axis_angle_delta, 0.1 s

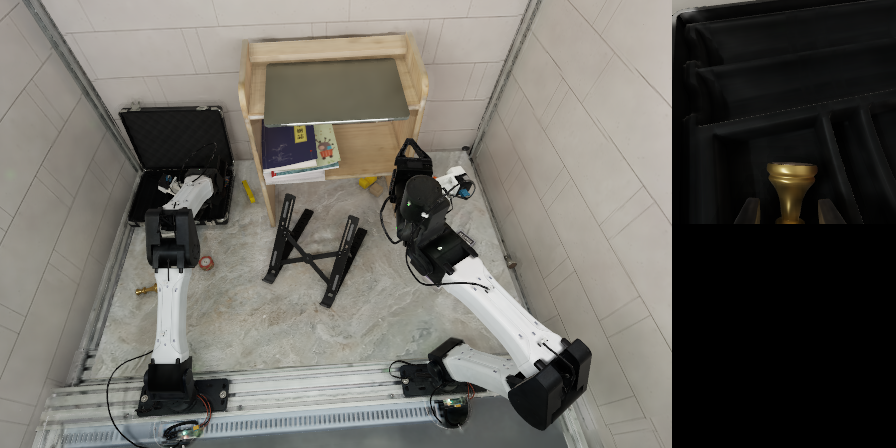R 350 -219 413, 99 -13 3, -3 -2 100, 51. L 547 392 28, 20 75 -63, 97 -26 0, 30. Camera -182 -38 956, 56 -4 -83, -7 -100 0

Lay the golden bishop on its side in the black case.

right rotation: -0.99 0.13 -0.02 0.1; gripper: 5.2
left gripper: 3.0
